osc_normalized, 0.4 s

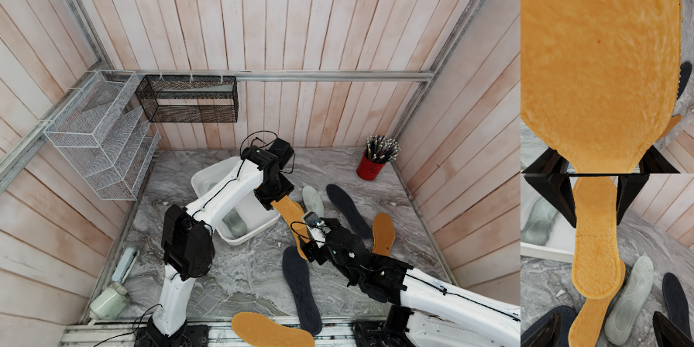R 251 -100 161, 79 33 -52, 52 -80 29, 86. L 363 -8 158, 14 -28 -95, 53 -79 31, 64. Camera -51 61 801, 63 -1 -77, -2 -100 0

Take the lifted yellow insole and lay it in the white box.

[0.191, -0.139, -0.068, -0.079, 0.167, -0.109, -0.83, 0.209, 0.209, 0.038, -0.002, -0.054, -0.005, 0.51]
